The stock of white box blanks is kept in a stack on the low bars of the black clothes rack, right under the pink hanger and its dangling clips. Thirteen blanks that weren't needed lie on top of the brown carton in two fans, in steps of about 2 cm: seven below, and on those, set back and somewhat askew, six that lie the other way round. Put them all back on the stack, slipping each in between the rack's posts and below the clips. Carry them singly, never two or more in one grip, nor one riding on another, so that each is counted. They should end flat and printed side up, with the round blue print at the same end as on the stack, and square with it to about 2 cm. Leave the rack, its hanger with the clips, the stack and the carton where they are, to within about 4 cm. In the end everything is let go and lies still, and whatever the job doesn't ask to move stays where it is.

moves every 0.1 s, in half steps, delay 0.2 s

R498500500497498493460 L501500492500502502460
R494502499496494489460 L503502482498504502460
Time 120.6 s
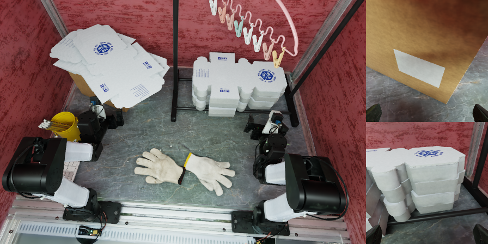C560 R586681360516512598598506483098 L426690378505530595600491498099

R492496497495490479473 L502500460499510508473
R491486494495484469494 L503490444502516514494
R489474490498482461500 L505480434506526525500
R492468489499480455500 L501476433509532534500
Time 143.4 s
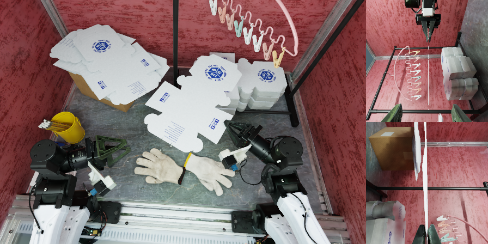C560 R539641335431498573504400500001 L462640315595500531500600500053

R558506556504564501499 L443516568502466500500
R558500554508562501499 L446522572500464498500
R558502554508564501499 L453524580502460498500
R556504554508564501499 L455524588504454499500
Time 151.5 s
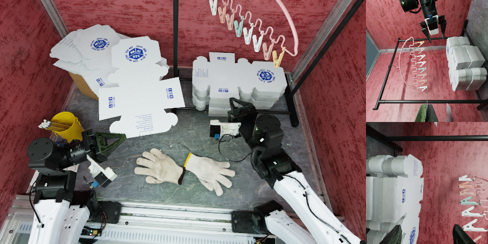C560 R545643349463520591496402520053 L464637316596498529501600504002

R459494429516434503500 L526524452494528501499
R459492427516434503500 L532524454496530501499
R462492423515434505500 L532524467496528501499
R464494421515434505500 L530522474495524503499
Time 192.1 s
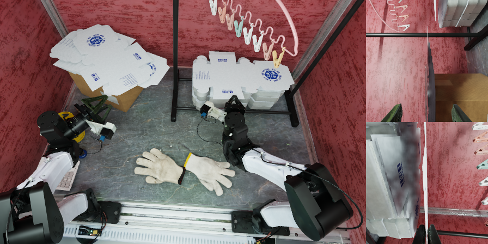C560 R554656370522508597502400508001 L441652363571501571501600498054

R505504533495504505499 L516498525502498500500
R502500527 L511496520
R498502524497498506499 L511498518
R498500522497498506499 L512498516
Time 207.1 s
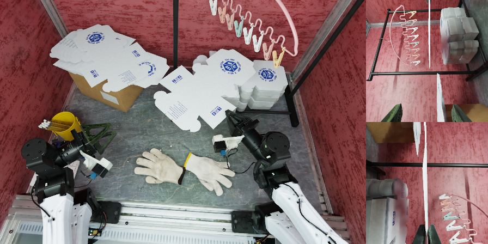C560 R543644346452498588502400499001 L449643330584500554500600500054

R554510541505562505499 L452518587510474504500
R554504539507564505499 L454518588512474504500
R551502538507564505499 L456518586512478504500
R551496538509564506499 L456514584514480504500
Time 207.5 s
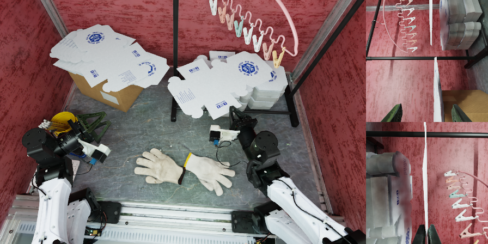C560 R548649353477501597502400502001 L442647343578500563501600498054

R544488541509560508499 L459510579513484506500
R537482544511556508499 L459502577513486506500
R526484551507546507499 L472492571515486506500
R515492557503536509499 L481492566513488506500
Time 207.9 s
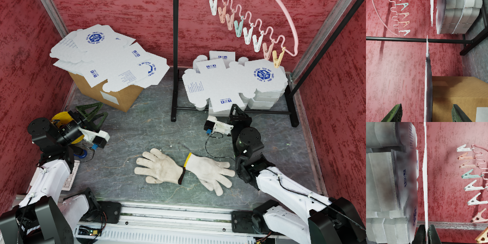C560 R553654359506505600499400505001 L435653356573502569503600494054

R510496562500526510499 L507494560511490506500
R506500562498516510499 L520494554510494504500
R504506551496510510499 L523494544510494504500
R507512544494506509499 L520494538508494503500
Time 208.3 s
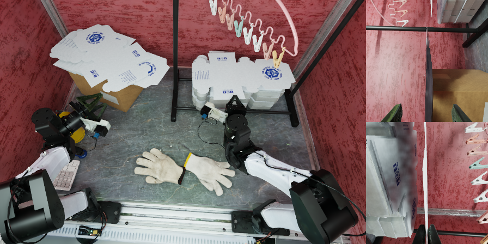C560 R554654369520506598500400506001 L436653366571502571503600495054

R504514537494504509499 L517492533508496503500
R503514535495502507499 L516492529508496503500
R500514526495500507499 L510494524506496503500
R497514522495498507499 L509496518506496503500
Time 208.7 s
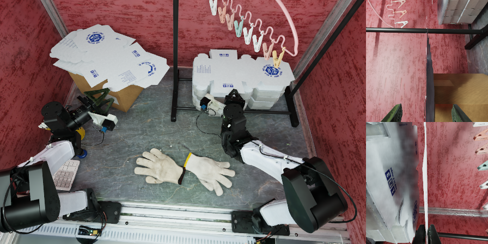C560 R555655375525510596502400509001 L440653370571501570502600496054

R495514519497498508499 L507496517506498503500
R495516521497496508499 L509498518
R495516521497496506499 L507500517
R495512515497496506499 L506496513
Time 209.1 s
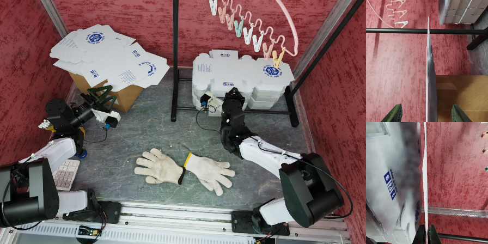C560 R555656377526513596503401512001 L442653372571501570502600496054

R494506511501496506499 L502492511
R492504509501496506499 L501494508
R492502509501496506499 L499498506
R492502509501496506499 L499502504
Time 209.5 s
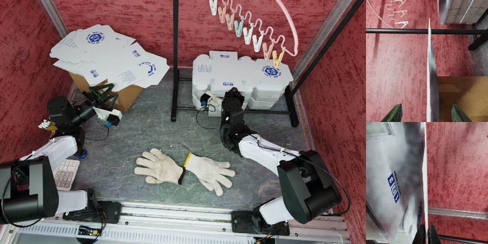C560 R556657378526514596503401514001 L443651373571501571502600497054

R492502509503496507499
R495502507503496505499
R497502504
R498496502
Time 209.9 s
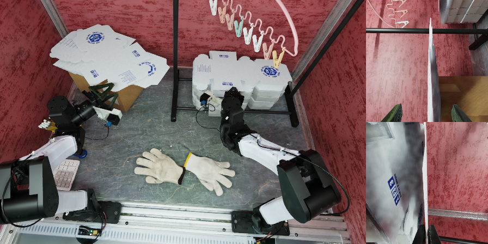C560 R555658379525515596505401515001 L443651374571501571502600497054

R498496500
hold
hold
hold
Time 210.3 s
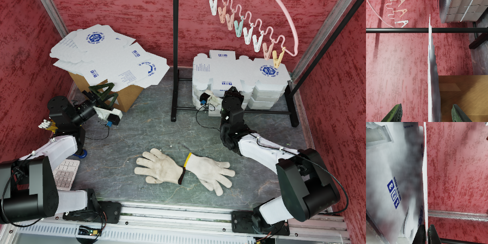C560 R555657379524514596506401513001 L443652374570501571501600498054

R502504498
R502506498
R500506498
R502506498
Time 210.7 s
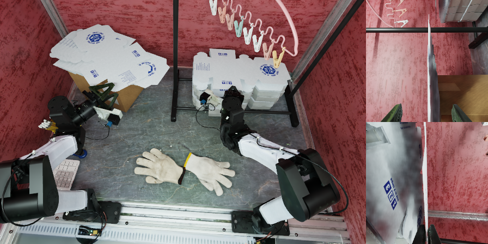C560 R555656379523513596506401512001 L443652374570501571501600498054

R500506498
R500506498
R500504498
hold
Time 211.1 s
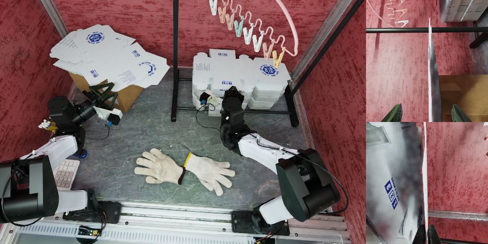C560 R555657379523513596506401512001 L443652374570501571501600498054

hold
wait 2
L500500500500502500460
L500500500500502500460
L500500500500502500464
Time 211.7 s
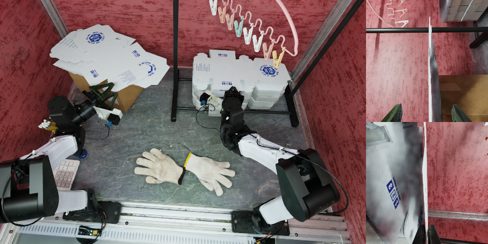C560 R555657379523514596506401512001 L443652374570501571501600498037

L500498500500500500485
hold
hold
hold
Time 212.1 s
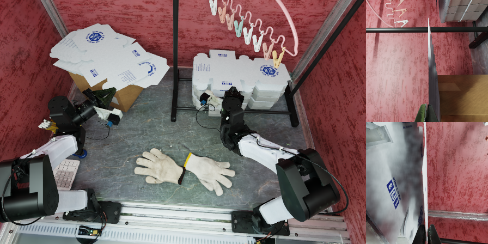C560 R555657379523514596506401512001 L443652374570501571501600498002

hold
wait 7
R500502500498500500540 L500494498
R500502500498500500540 L500490498
R502518498482500501539 L501482496
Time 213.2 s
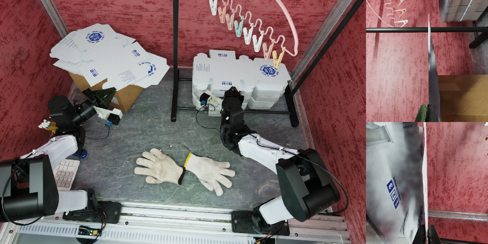C560 R555657379523514596506401513014 L443652374570501571501600498002

R503534496465500503514 L501474492
R505534497455500505508 L500470486502502500499
R505526497448500508500 L501468482
R507518493445502512500 L505470470500504500499
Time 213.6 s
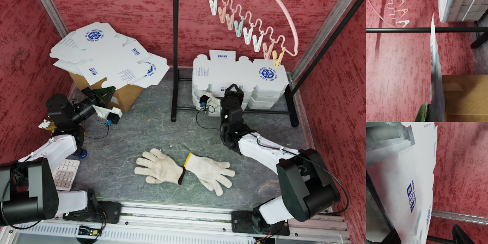C560 R555660379524524594505403524052 L443648374570500571501600499002

R508510489445502513500 L508470461500508500499
R505496483460504512500 L513478447498510500499
R504488476472506510500 L516486438496514499499
R497482455493504505500 L522500427494518499499
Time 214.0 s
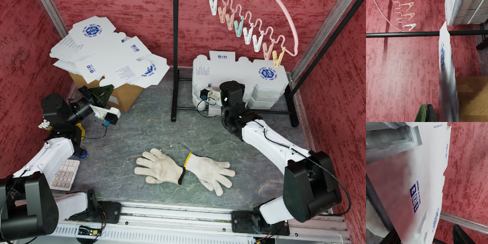C560 R555658380522544587509410543053 L444642369572499570500600502002

R491462440510504502500 L528518415490522498499
R489446440522504502500 L528530424486520498499
R485436441526496500500 L530534428486522498499
R486434449528488500500 L529534430486522498499
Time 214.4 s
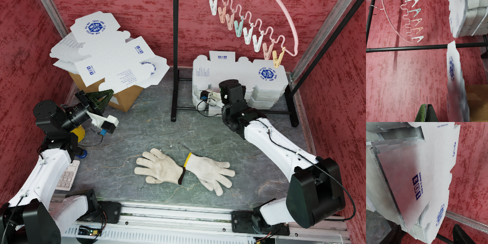C560 R553657373521547586509412547053 L448637357577497563500600505002

R480442448528474500500 L532538428484524497499
R474442449528462500500 L534536426484524497499
R467448452526452500500 L531534430484524497499
R463454456526446502500 L531536430484524497499
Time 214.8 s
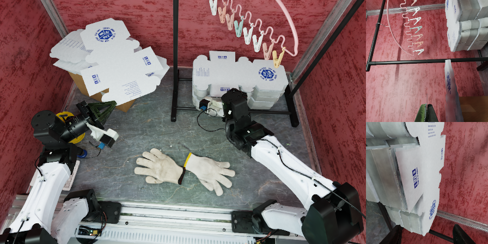C560 R551651363512538592505408538053 L452638346583498556500600505002

R461462455524442504500 L531538430484526497499
R463468454522442503500 L530540426482526497499
R463468452521440505500 L530538426482526497499
R460468447521438505500 L528536426482526497499
